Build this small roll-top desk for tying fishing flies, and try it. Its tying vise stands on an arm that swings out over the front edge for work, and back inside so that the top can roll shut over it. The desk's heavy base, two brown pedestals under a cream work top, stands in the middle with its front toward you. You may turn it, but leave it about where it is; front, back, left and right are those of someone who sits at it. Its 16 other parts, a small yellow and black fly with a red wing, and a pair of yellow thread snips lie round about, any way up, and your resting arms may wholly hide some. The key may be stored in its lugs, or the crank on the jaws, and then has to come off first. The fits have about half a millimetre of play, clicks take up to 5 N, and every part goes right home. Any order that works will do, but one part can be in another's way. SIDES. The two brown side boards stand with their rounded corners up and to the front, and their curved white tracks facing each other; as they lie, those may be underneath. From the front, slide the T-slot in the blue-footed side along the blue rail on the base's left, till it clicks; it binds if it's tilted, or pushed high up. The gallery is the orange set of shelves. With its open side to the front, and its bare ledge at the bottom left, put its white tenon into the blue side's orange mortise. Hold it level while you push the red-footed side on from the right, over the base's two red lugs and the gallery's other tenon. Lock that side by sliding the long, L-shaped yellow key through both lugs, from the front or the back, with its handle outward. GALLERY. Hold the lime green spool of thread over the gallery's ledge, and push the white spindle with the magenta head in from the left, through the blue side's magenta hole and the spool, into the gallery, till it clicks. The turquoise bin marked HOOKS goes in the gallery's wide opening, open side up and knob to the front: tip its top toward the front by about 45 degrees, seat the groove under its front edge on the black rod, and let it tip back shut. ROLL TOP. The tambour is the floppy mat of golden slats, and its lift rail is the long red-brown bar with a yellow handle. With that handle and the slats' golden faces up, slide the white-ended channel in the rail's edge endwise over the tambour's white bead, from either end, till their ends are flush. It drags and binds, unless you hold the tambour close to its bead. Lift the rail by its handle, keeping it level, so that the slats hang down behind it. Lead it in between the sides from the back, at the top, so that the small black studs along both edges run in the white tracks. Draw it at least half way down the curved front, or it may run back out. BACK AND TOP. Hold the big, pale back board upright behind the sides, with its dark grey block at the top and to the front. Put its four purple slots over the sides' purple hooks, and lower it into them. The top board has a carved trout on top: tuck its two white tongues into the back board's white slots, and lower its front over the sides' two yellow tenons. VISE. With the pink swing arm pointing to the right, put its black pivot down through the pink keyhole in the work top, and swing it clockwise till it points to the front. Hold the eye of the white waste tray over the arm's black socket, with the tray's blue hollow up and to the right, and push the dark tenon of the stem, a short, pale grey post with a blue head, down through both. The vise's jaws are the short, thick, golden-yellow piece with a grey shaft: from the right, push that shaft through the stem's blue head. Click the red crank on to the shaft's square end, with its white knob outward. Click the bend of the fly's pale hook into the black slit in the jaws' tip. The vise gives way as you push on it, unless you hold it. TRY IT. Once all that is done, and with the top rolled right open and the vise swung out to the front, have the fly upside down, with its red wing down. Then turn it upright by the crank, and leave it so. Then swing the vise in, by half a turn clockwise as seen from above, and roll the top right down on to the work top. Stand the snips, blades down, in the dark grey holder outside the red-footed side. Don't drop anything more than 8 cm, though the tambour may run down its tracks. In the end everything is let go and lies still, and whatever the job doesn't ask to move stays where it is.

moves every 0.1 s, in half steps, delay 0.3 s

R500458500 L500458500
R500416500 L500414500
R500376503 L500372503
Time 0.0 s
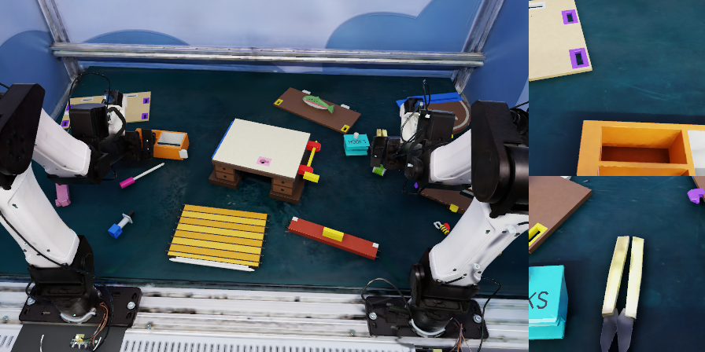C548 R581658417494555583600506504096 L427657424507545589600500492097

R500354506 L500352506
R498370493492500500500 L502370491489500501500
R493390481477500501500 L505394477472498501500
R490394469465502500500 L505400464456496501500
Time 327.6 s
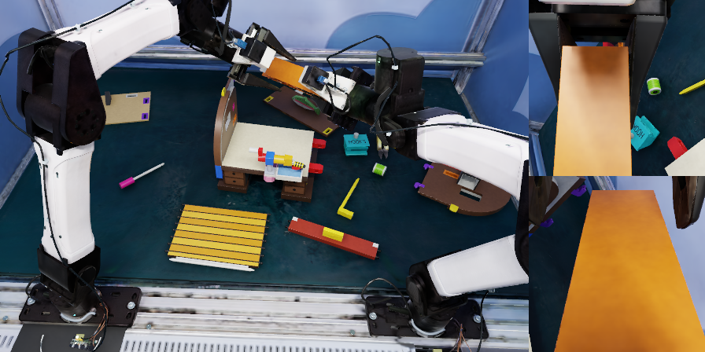C548 R531613411443529577540428557038 L518605408590541488459573445059

L516502503
L516502503
L516502506
L517502505
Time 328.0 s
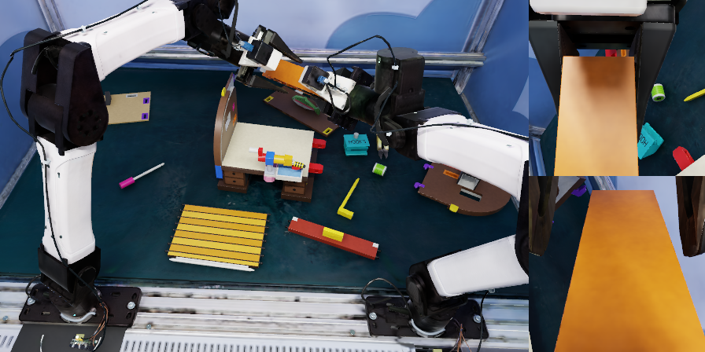C548 R531613411443529577540428557038 L521606407591540487460574446059

L517504505
L512504508
L508502510
L502500510
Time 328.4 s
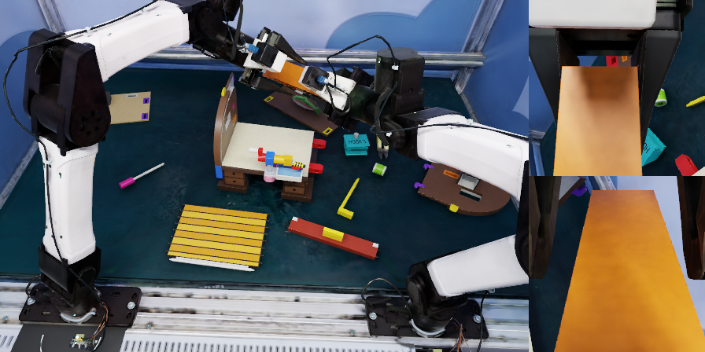C548 R531613411443529577540428557038 L524607407591539486460574446059

L503498508
L502498507
L502498507
L502498507
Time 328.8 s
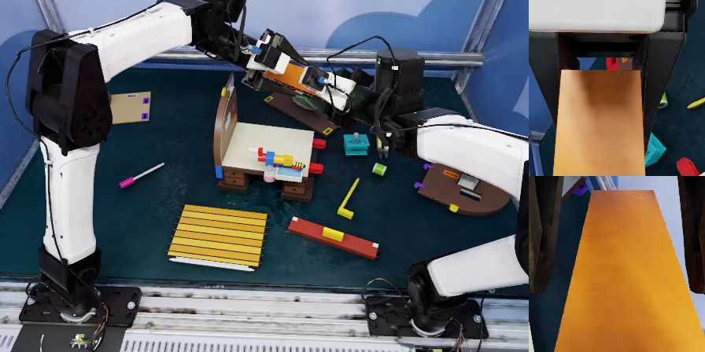C548 R531614411443529577540428557038 L524607407591539486460574445059

L502498504
hold
L499500501500498500460
L500500500500500500460
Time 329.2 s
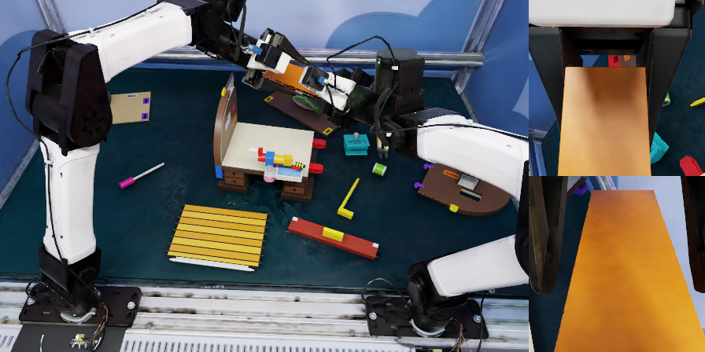C548 R531614411443529577540428557038 L525607408591539487461574446059

L500500500500500500461
L500498500500500500464
L500498500500500500463
L500498500500500500463
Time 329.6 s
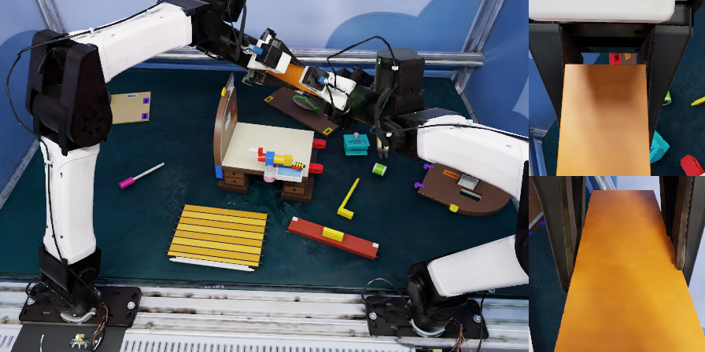C548 R531614411443529577541429557038 L525607408591539488461574446038

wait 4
R500500500500500500521
R499500501500500500521
R499500501500500500519
L500494500
L500492497
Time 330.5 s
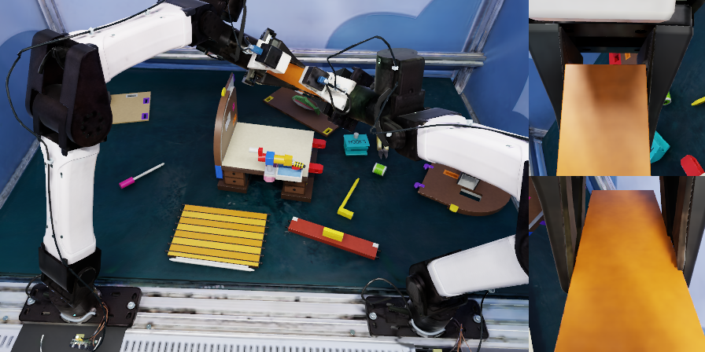C548 R531614411443529577541428557047 L525608408591539488461574445038

L501492499
L501492499
L501492499
L501492499
L501492499
L500492500
L501492499
L501492499
L500492500
L500492500
L500494500
L500496497
hold
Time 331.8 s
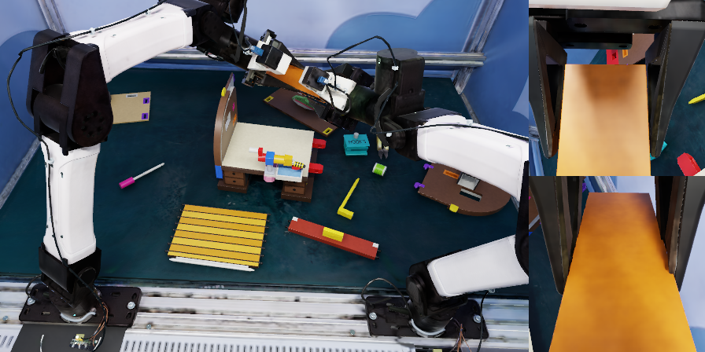C548 R531614411443529577541428557057 L525608408591540488460573445038

hold
R517490478
R533484457
R549478437
R554486425
R554502425491500495500
R557506428488500495500 L496506502
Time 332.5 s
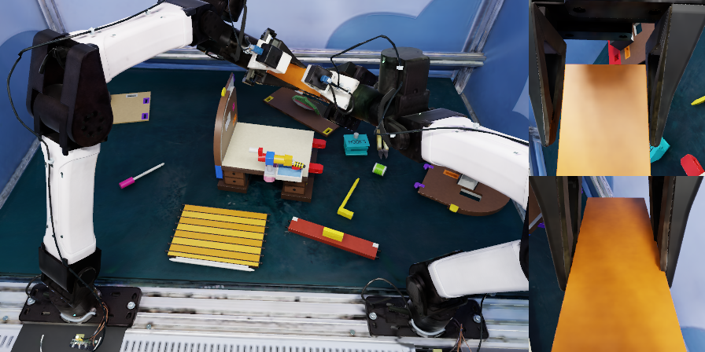C548 R533610408443526578542427555057 L525607408591539488461574446038

R565502461483512498500 L495518509491490510490
R569504492473520500500 L495528514482484516490
R556506510472520501500 L497530516480482517490
R558498525472526507500 L501536520474478520490
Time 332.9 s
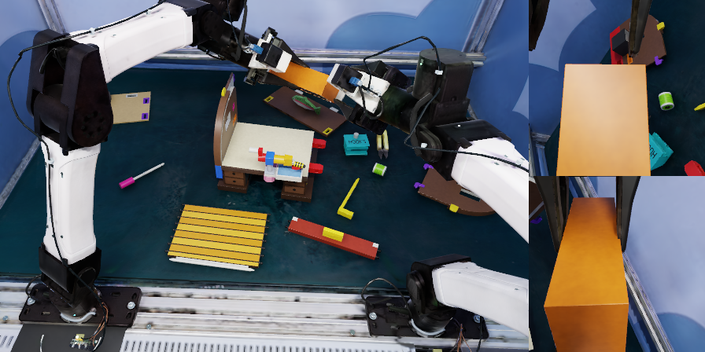C548 R544602397446523581545426550057 L525607407591538487461574445038

R561496528472530510500 L504542522470476521490
R557494527475528510500 L505542524473480518490
R564486528478534510500 L507552522468478520490
R571488529476538511500 L507560522466478523490
